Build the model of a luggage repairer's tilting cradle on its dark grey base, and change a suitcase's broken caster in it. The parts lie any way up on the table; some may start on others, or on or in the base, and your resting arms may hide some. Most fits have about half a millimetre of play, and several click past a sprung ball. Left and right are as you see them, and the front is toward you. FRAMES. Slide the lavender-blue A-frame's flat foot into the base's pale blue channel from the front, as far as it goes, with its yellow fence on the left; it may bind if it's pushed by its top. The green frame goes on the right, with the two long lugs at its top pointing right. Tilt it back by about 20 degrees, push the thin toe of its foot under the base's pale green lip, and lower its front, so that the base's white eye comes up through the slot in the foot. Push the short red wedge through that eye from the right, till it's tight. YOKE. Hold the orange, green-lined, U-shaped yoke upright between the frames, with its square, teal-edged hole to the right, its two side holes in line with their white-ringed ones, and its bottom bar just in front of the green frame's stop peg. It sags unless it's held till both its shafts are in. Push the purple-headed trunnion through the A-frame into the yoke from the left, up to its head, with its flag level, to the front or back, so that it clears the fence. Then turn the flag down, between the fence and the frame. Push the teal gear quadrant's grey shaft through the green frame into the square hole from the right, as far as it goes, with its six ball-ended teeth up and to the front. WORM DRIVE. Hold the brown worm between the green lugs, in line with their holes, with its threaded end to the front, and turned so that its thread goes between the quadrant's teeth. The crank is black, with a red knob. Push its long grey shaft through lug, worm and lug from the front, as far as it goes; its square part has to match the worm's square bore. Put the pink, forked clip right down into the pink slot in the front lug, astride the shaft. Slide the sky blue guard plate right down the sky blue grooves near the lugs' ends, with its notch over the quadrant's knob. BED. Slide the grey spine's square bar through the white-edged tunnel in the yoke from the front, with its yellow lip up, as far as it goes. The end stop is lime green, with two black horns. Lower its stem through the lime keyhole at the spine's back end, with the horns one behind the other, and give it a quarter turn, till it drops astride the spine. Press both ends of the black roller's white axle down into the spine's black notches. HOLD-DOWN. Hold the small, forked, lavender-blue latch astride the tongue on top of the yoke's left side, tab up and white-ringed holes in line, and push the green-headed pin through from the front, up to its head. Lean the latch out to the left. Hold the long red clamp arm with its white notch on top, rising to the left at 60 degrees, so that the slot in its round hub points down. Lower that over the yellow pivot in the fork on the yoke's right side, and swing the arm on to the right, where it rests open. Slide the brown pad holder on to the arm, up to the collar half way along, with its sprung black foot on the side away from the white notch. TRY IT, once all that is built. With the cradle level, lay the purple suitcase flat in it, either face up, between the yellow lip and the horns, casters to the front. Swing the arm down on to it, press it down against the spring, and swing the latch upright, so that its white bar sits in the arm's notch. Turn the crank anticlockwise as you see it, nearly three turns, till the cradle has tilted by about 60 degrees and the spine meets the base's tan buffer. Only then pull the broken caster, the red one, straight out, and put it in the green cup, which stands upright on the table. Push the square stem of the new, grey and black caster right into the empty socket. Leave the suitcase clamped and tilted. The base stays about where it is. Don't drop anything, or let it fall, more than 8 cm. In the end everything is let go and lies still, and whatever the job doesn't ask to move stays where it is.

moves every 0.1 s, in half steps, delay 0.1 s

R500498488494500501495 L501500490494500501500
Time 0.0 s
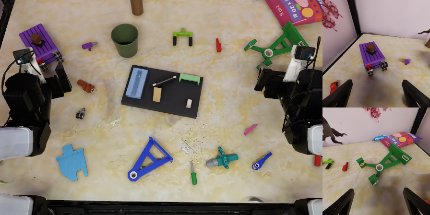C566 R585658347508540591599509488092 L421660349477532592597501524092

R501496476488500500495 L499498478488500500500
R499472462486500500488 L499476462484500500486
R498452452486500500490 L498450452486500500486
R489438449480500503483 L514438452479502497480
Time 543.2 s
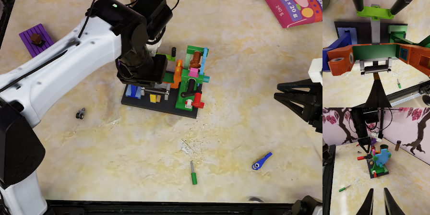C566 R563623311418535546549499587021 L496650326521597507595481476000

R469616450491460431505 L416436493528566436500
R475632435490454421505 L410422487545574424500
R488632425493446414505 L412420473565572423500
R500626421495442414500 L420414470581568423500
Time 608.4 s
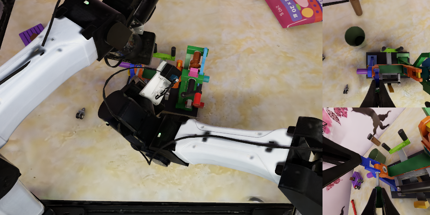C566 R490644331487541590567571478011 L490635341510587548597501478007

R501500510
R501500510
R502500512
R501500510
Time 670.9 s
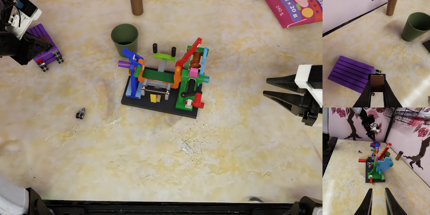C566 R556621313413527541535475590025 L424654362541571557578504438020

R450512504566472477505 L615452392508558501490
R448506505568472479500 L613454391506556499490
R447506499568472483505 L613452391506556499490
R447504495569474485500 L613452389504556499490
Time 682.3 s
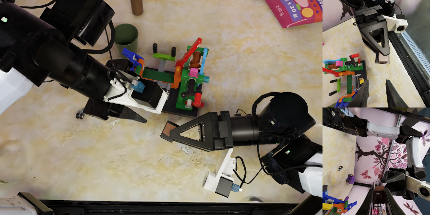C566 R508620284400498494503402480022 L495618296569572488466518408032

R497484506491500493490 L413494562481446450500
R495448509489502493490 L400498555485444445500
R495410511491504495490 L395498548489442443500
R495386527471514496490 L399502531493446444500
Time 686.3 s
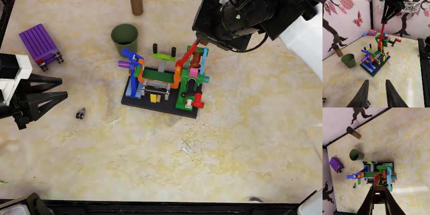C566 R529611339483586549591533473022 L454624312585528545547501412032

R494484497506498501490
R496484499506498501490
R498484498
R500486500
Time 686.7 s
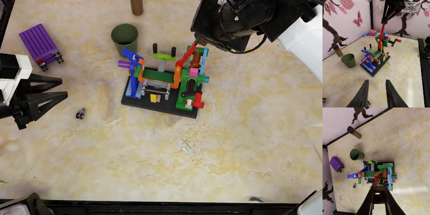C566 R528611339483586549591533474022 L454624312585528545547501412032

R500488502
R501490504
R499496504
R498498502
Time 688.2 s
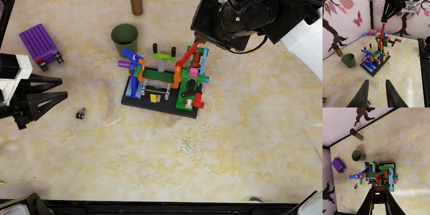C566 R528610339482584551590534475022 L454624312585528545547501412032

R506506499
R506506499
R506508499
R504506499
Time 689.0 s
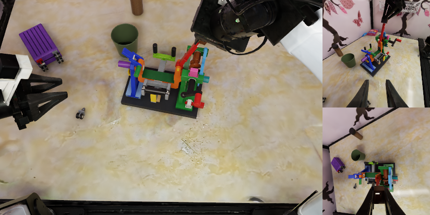C566 R528610339483584551591534475022 L454624312585528545547501412032

R500502502
hold
R500504502
R498504502
R498506500
R494506501
R494506499
R492504499
R492506499
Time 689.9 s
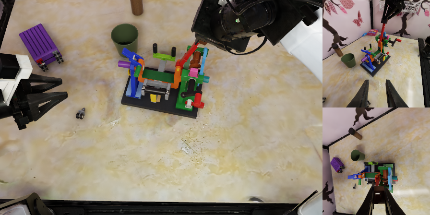C566 R528611340483584551591534475022 L454624312585528545547500412032

R494506499
R494506499
R494504499
R494504497
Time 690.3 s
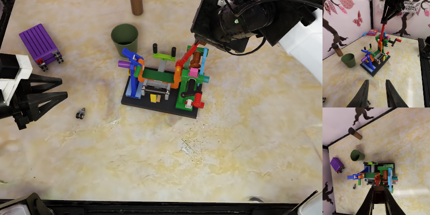C566 R528612340483584551591534475022 L454624312585528545547500412032

R494504497
R496504497
R496504497
R496506497
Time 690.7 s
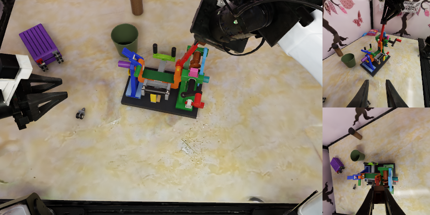C566 R528612340483584551591534475022 L454624312585528545547500412032

R494506497
R494506497
R494506497
R493508495
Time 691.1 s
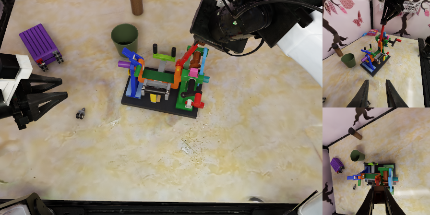C566 R528613340483584551591534475022 L454624312585528545547500412032

R493510495
R493508495
R495506495
R495506495
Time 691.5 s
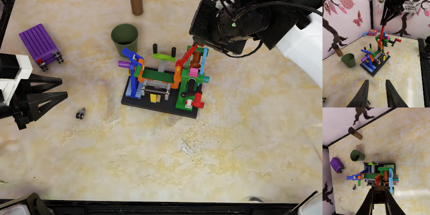C566 R527613340482584551591534475022 L454624312585528545547500412032

R495506495
R495506495
R495506495
R497506494
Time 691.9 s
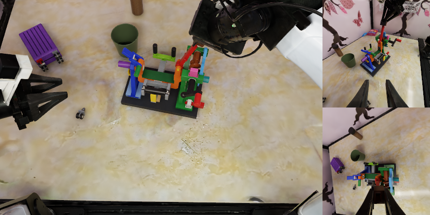C566 R527613340482584552591534475022 L454624312585528545547500412032

R498506496
R500506498
R500506498
R500506498
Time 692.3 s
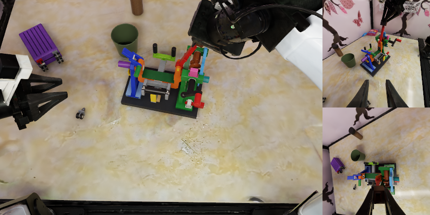C566 R527613340482584552591534475022 L454624312585528545547500412032

R500506498
R500506498
R500506498
R500506498
R500500500500500500490
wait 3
R500502498498500500490
R500504498498498498490
R499506496
R499508496496498497490
R498508496496498497490
R498510496494498497490
R498510498
R498510500
R496510501
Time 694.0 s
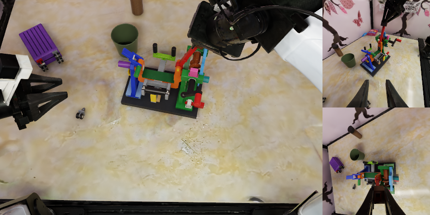C566 R527614339483584551591534475022 L454624312585528545547500412032

R496512501
R496514501
R496516501
R494516501
R494518501
R494522501
R494524501
R494526501494498499490
R494524501
R494526499494498499490
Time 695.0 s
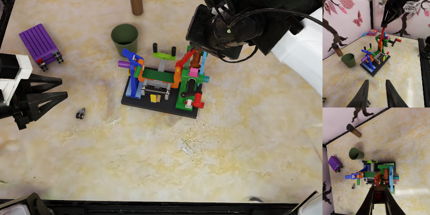C566 R526616339483585550591533475022 L454624312585528545547500412032

R494526497492498499490
R494526497494498499490
R492528499494498499490
R490530499
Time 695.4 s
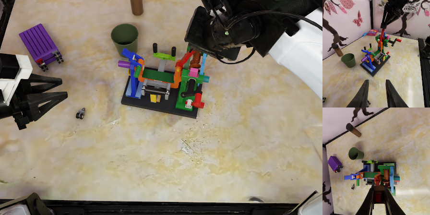C566 R526617339483585550591533475022 L454624312585528545547500412031

R492528499496500499490
R492530499
R492530499
R492526499
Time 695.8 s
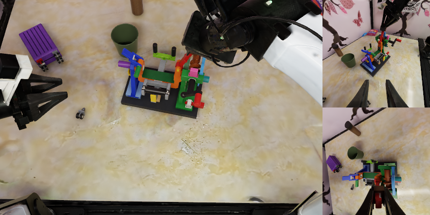C566 R524620339483585550591533475022 L454624312585528545547500412031

R494526499
R494528499
R494528499
R494526499
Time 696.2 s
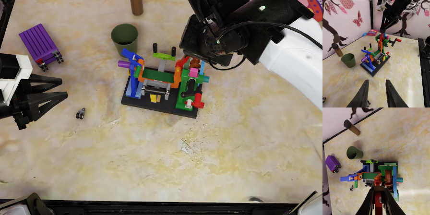C566 R523623339483585550591533475022 L454624312585528545547500412031

R494526499
R494526499
R494526499
R494526499
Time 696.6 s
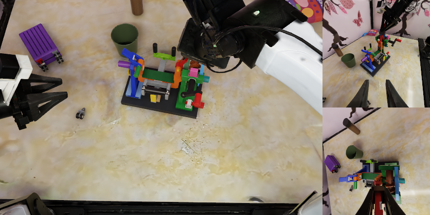C566 R523625339483585550591533475022 L454624312585528545547500412031

R494528499
R496530497
R496532497
R498526496
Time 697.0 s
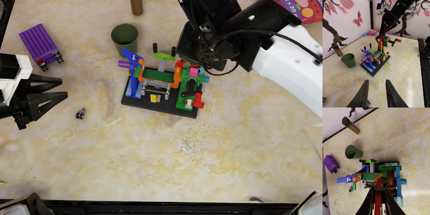C566 R522627339483585550591533475022 L454624312585528545547500412031

R499520494494498497490
R499520494494498497490
R499520494494498497490
R499520492494498497490
R499520492494498497490
R499520494494498497490
R499520494494498497490
R499514496496498497490
R498508500500498498490
R498504500
R498502500502498498490
R498502502502498498518
R498502502502498500518
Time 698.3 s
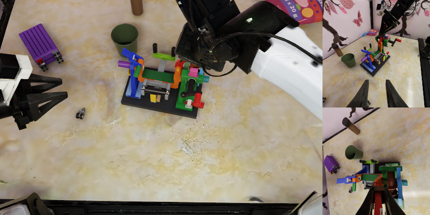C566 R521627340483584551591534475022 L454624312585528545547500412031

R498502502500498500516
hold
R499488508
R499488508
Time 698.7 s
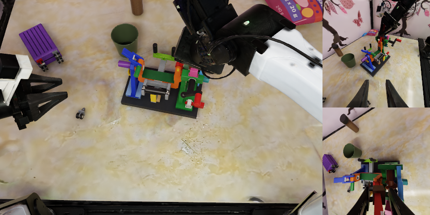C566 R521629339483585550591532476039 L454624312585528545547500412031

R505476495502500500500
R514466482500502498500
R515444474502502500500
R514426468504500501500
R513432474506502503500
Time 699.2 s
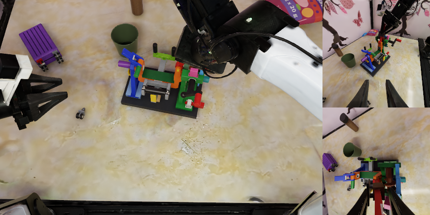C566 R522627337484586548592531476039 L454624312585528545547500412031

R512444482508502503500
R511462489506504503500
R507472495506504503500
R506472499506504503500
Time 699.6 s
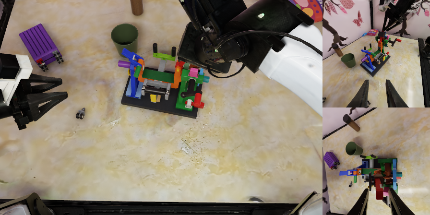C566 R523622335483586548592531477039 L454624312585528545547500412031

R504472499506504503500
R504472499506504503500
R504478499506502503500
R504486499
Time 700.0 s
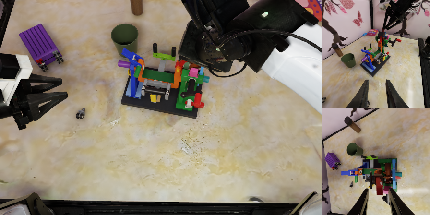C566 R523620334483585550592532476039 L454624312585528545547500412031

hold
R500504502
R498508502
R498508502
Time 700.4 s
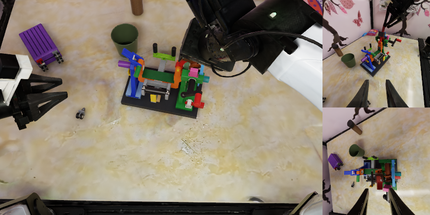C566 R523618334482584552591533477039 L454624312585528545547500412031

R498508502
R498508502
R498508502
R498506502
R498506502
R498506502
R498506502
R498506502
R498506502
R500508502
R500506500
R500504500
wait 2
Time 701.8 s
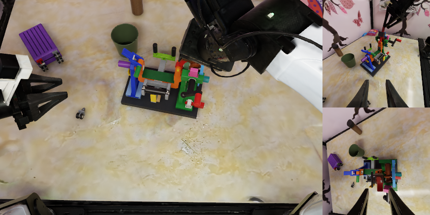C566 R523619334483584551591533477039 L454624312585528545547500412031

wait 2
R500500482 L492516513485492506500
R500500466 L485532526471484510500
R503504433496484497500 L470554548452472518508
R510494406494468497500 L458568566441462524508
R545484424492438501500 L441580586433448529513
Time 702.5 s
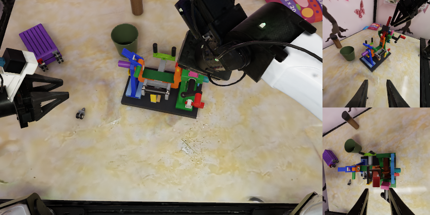C566 R523623329483586548593530478039 L452629315580539545552489416036

R574484446488410504500 L430586596432438533509
R591482472499398510500 L420586603434426535513
R588480477510392519500 L415584606438420536509
R568474461532390526500 L411578606448412537513
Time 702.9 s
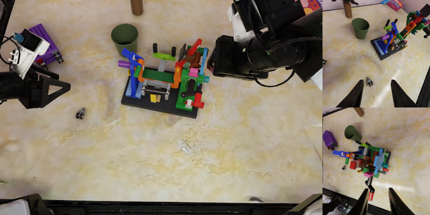C566 R537621326469587538595531506039 L445643326562566544574471439053

R552462453549392534500 L407572607456406538508
R541464446565398538500 L405566607467400539513
R536464451576404543500 L401558610475396540509
R530474454584418542500 L403548609487394538513
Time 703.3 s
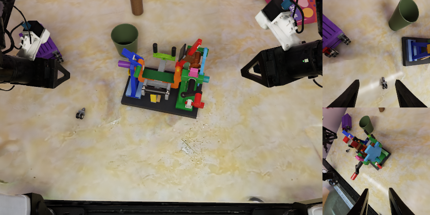C566 R552621323445576533580537547039 L434656339531586542595475481069

R529478458590428541500 L405542607497392539508
R521476459591446535500 L414532596507400535511
R515468464591458531500 L423524589513408535507
R510464466582472526500 L435514577516422530508
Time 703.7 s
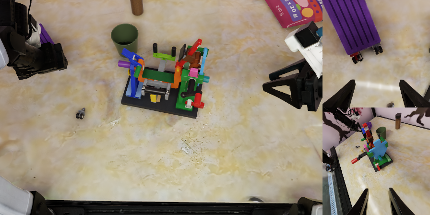C566 R561624317426555538559527576039 L425665352497592540596492526084

R506464471573480521500 L446508567518434528505
R503470475555488517500 L460504553517450522505
R501474478540492515500 L469502542514464518500
R496474484526494513500 L476498531512476513500
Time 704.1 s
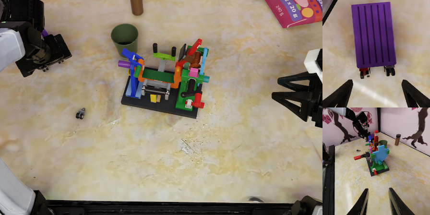C566 R564623314420538547553507585039 L420669360477589540586500550091

R492474487518494512500 L479494527509484511500
R491476489511494511500 L483492522509488509500
R491478489509494511500 L484494520507492509500
R491478489507496511500 L486496518507492509500
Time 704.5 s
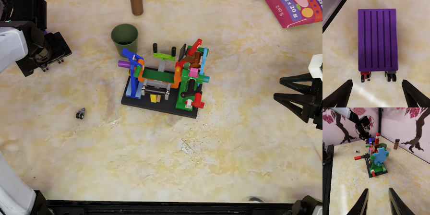C566 R565623313419534548551501586039 L419669361473588540583500555092

R491480489505496511500 L486496518505494509500
R493484489503498510500 L488496516505494507500
R493488491501498508500 L491496511505496505500
R495494493 L497496504
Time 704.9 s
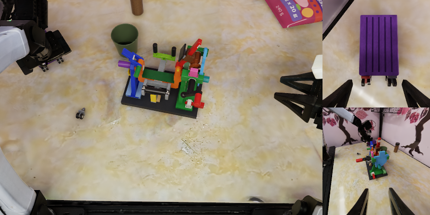C566 R564621312417530548550500586039 L417669363469586541582502557092

R498498496 L498498502
hold
hold
hold
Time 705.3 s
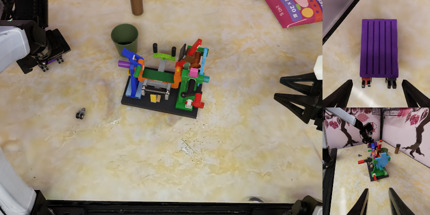C566 R563620312417528547550501587039 L417668364468585542581502558092

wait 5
L501510504500500498500
L499518510
L498524514
L498524516
L496518517
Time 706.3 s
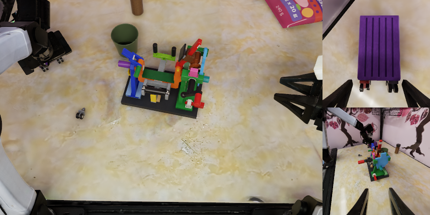C566 R563620312416528547550501587039 L417671364468586540581503558092

L496510519
L494508517
L494510515
L491512511
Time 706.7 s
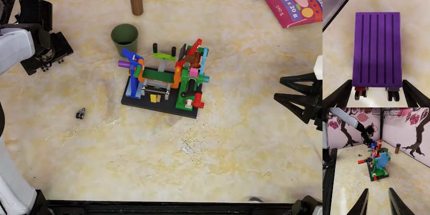C566 R563620312416528547550502587039 L417674366468585541581503558092

L491512509501500496500
L493510507
L497506506
L499502506
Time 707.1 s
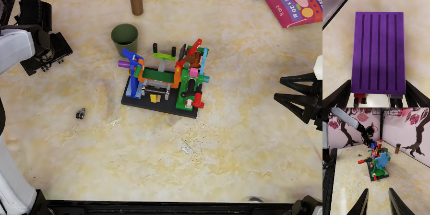C566 R563620312417528547550502587039 L415676367468585541581502559092

L499500506
L499500506
L499500504
hold
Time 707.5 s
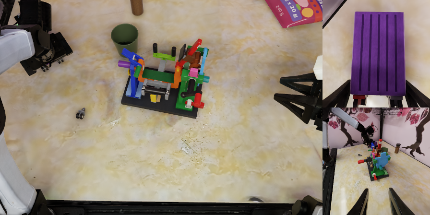C566 R563620312417529547550502587039 L415676367468586541581502559092

hold
L500500502500502500460
L502500502498502500460
L500500500498502500460
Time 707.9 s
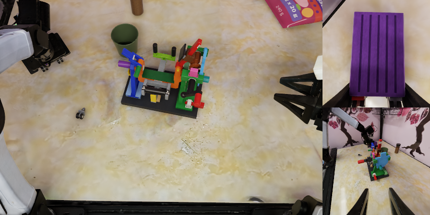C566 R563620312417529547550502587039 L415676367469586541581501559078

L500500498498502500460
L499500496498500500460
L501484490496500501490
L500466484494500501490
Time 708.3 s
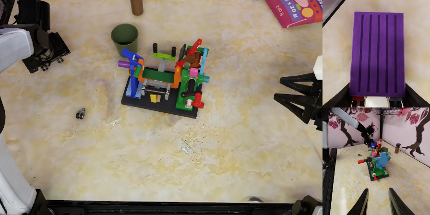C566 R563620312417529547550502587039 L415676368470586541581501558078

L501444490496500501490
L500426498502500500490
L500430502506500501490
L499440504508500501490
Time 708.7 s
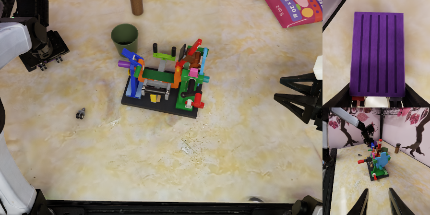C566 R563620312417529547550502587039 L416673367470588538582503557078

L498452502508500501490
L498458502508498501490
L497458504510498503490
L497458506512498502490
